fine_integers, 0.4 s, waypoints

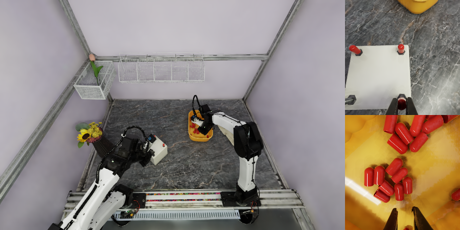R 411 -160 28, 20 4 -98, 73 -67 12, 21. L 201 169 162, 47 -50 -73, -73 -69 0, 8. Camera -124 60 877, 63 -1 -78, -2 -100 0
41134,-15980,2836,28182,12502,3036,2068,20058,16943,16180,24563,-10598,9782,817

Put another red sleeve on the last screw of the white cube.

41255,-15674,3683,27962,12847,3474,2104,20043,16957,16178,24553,-10598,9782,308
